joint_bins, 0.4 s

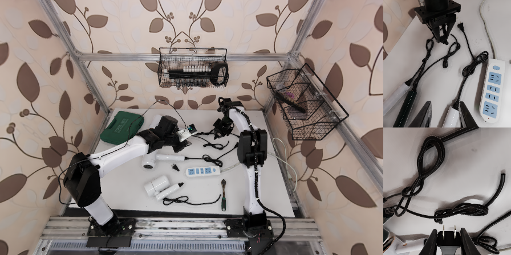R joints 8 134 121 -73 -15 42, 464 -200 85, 4 26 -96, -55 -80 -24, 27. L joints -41 99 77 -22 12 27, 350 -30 192, 41 -61 -68, -90 -38 -20, 33. Camera -121 -58 878, 63 1 -78, 1 -100 -1

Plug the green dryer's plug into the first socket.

142 99 78 151 66 206 44 127 129 129 126 127 127 88
